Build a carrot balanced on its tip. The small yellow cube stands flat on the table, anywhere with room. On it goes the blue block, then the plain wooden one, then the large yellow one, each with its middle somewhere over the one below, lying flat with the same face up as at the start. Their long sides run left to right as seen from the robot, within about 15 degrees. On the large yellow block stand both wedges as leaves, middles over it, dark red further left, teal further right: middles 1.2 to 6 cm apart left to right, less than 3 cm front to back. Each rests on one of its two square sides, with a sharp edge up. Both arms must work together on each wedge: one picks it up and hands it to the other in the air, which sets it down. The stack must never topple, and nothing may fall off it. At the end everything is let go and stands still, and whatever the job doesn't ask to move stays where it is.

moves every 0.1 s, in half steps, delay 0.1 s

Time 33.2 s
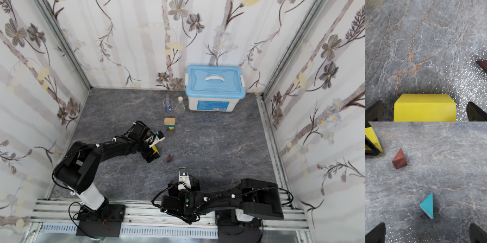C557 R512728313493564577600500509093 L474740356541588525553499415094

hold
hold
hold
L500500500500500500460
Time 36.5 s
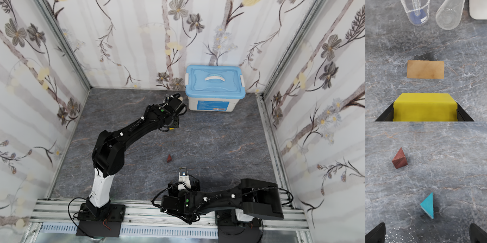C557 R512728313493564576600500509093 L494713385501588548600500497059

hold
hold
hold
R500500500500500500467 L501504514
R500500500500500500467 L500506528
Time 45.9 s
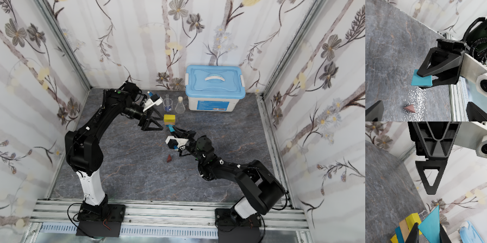C557 R499690361429502571546425548019 L488682362587544479505449414093

L523522498500500500480
L534526494500500500489
L536518494
L536506494507500498500
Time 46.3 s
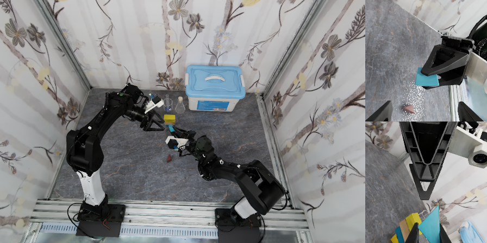C557 R499691361429502571546425548019 L491688361587544477506445417074

L525496498510500498500
L520490498511498499500
L520484498511500499500
L521486494511500499500
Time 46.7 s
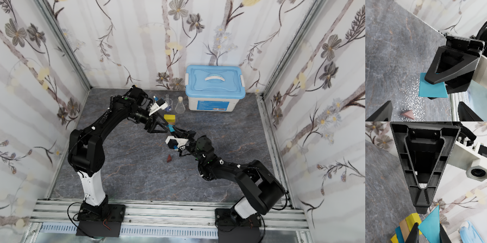C557 R499691361429502571546425548019 L494691362587544477506444417074

L523484491511500499500
L522486490511500499500
L518480491511500499500
L512474495513500497500
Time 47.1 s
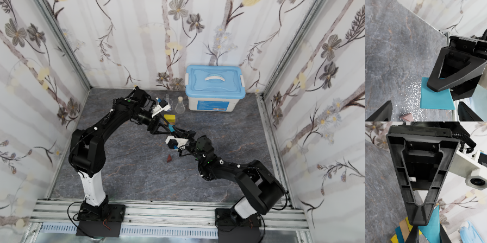C557 R499691361429502571546425548019 L497693361587544477507444418074

L507472495513500497500
L505472494513500497500
L504472493513502497500
L504472493513502497500
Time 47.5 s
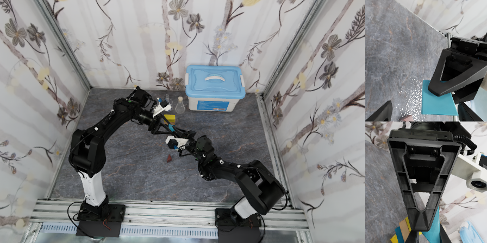C557 R499690361429502571546425548019 L497692361587544478507444417074

L504476493511502499500
L504484495508502499500
L503494500
hold
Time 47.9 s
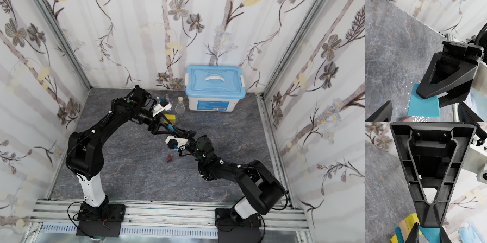C557 R499690361429501571546425548019 L498689360587544479506448415074

L499504504
L500502503
hold
hold
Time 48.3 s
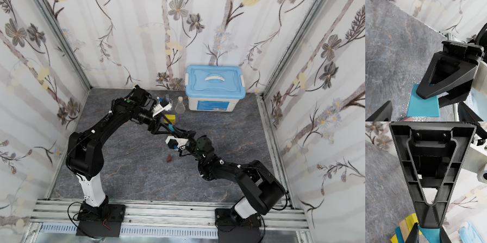C557 R499690361429501571546425548019 L498689360587545479506449414074

hold
hold
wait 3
L499504502
L499504502
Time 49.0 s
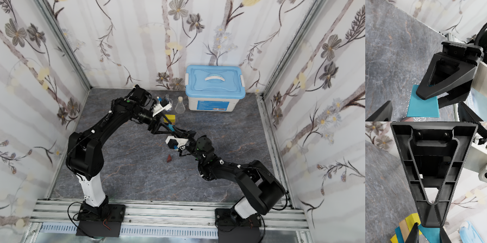C557 R499690361429501571546425548019 L498688360587545479505449414074

L499504502497498500460
L499506502497498500460
L499506502497498500463
L500506500497500500483
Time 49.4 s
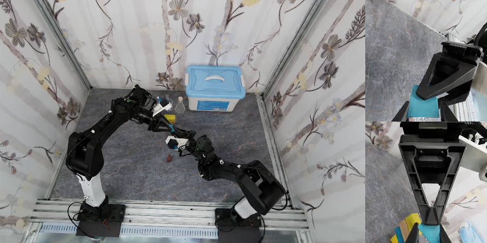C557 R499690361429501570546425548019 L498688361587545480506450414029

L500504497496500499490
L501504498497500500490
L501504498497500500490
L501504498
L498504499
L498504499
L501504498
L501504498
L501504498
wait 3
R500500500502500501532
R500500500502500501532
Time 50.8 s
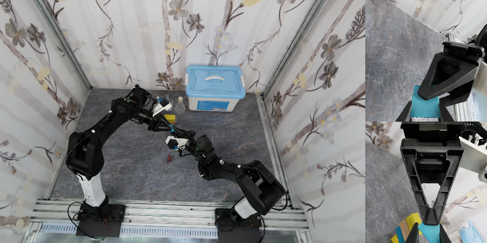C557 R499690361429502571546425548029 L498689361587545480506449414029

R500500500502500501521
R500504500 L500496500
R500508500 L500494500
R500510500 L500494500
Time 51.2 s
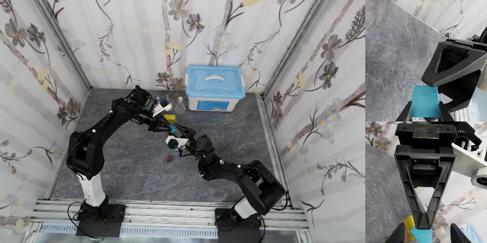C557 R499689361429500571547425547050 L498690360587545479506448415029

R513510487 L487488503
R525512477 L478482505
R534514463488512505500 L467488524512504502490
R539506460481522513500 L460492545522506505490
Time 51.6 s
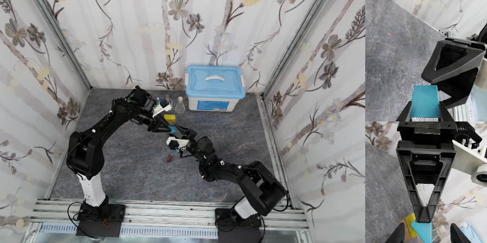C557 R502690358430501571547426547050 L496689360586545478506448415029

R535514461475534518500 L463510560526508509490
R526534462467538517500 L470528561527508515490
R522558471463544516500 L475540560530510517490
R520568480460548516500 L477544562531510519490
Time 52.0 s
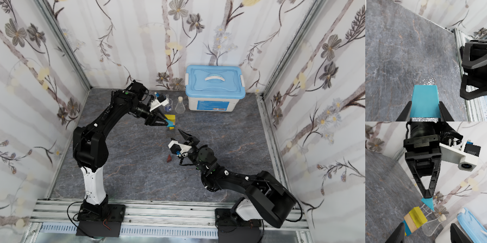C557 R503690351440501580561436547050 L493691370584550481504459409029

R517570486462550518500 L476542566533510520490
R516574490463550516500 L473540569533508520490
R514576493462552515500 L473540569533508520490
R508566494465552517500 L472542568532508521490
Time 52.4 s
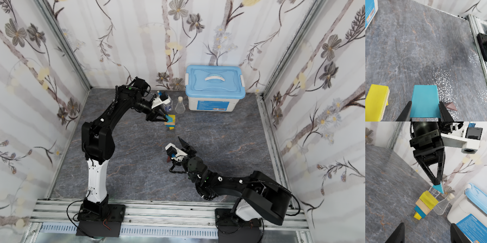C557 R502699347456511589575450543050 L492697381580559485501474403029

R504554493468552520500 L473544569532508521490
R505558491468552520500 L473544569532508521490
R507562488467550517500 L473540561532508521490
R509566486466550516500 L472536555532508521490
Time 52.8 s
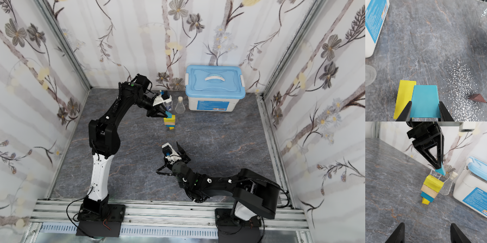C557 R498704345474521594589467532050 L491704391574566492498489401029

R510568482466550513500 L475522536523506516490
R510572479466548513500 L478512523514504512490
R513576475465548510500 L481506513506500508490
R517578473465548507500 L481504510505500507490
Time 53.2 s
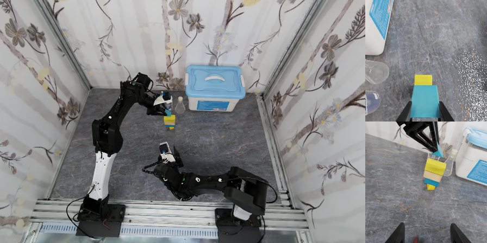C557 R494711344490534594597484516050 L490706394571570495495497400029

R522576471465548507500 L482506509503498505490
R523574470466546506500 L482504509503498505490
R533556473476534498500 L485504508
R533554473477530496500 L491502505
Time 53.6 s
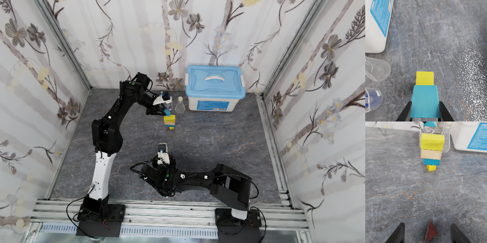C557 R491719342504547588600496498050 L488707395570572496496498400029

R529548472477528496500
R517546473477526496500
R519538477481518495500
R525534477482516490500
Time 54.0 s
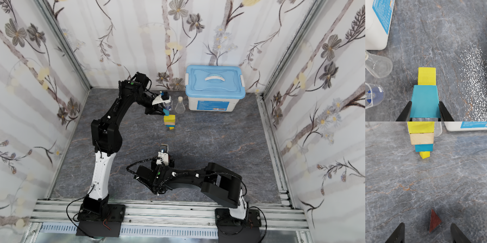C557 R490723340511555583599502485050 L488707395569572497496499400029

R525532477482514490500
R518532479484514491500
R520532480484514491500
R521532478482514490500
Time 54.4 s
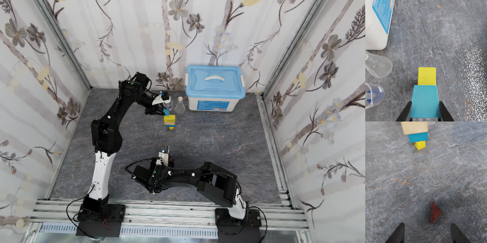C557 R490726339514560579597505478050 L488707396569572497496499400029

R521528481485512487500
R524522484489508485500
R527516486491504482500
R529514488494502482500
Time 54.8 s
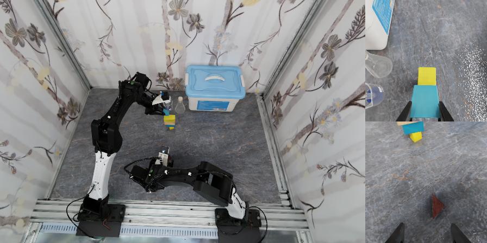C557 R490728338516564575596507473050 L488707396569572497496499400029

R526512488494500482500
R525512489494498482500
R522510490496498483500
R516508493496498486500
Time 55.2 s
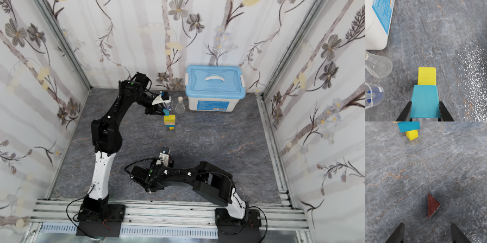C557 R491729337519564574596504472050 L488707396569572497496499400029

R512504495498498490500
R505502497498498493500
hold
hold
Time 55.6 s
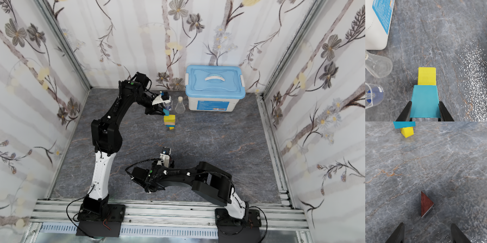C557 R493729336521564574596499473050 L488707396569572497496499400029

hold
hold
hold
R499498502502500501510 L514502499
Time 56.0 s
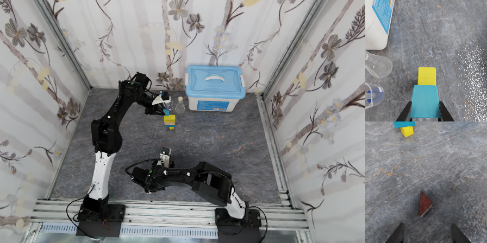C557 R493729336522564574596498473050 L488707396569572497496499400029

R499500502502500501510 L527504496
R504518511502500501506 L538506495
R506534521 L545508493
R509536521 L536510494
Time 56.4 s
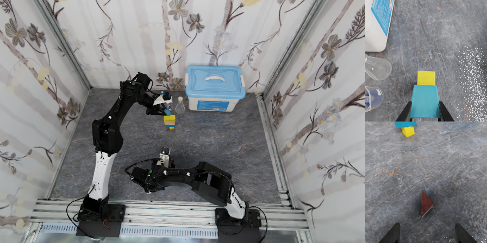C557 R492730337520564574597499474060 L492707395570572496496499400029

R512542523 L528514498
R512536526 L520520501
R512534526 L517520501
R512532523 L518520500
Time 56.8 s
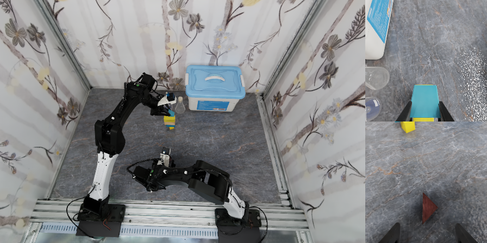C557 R493735340521564574597498474060 L495707394570571496496499400029

R510528519 L514524499
R509526518 L510528501499500504490
R508524515 L506532500
R511524515 L504528501
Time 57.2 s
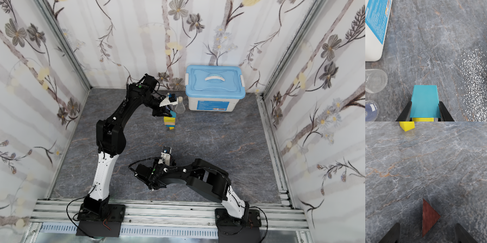C557 R493738342520564574597499475060 L497709394570572496496498400029

R511524515 L506526500
R514522512 L506522500
R511518509 L506514500
R510514503 L504508501
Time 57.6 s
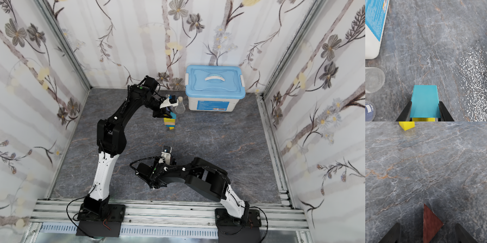C557 R494740343520563575597499475060 L497712394569572495496498400029

R510512503 L503508500
R510512503 L503508497
R512512502 L503506497
R509510502
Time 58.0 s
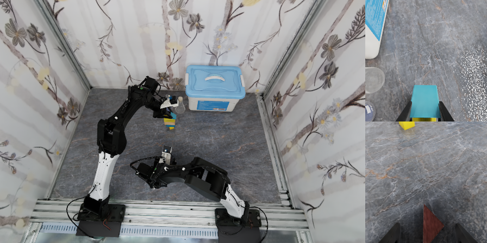C557 R494740344520564575597499475060 L497713394569572496496498400029

R504506501
L497498497
L495498496
L495498496
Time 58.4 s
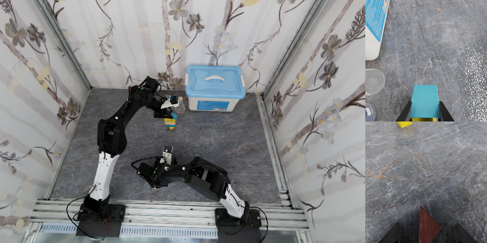C557 R495741344520564574597499474060 L498713394570572496496499400029

L495498496
L497498497
hold
hold
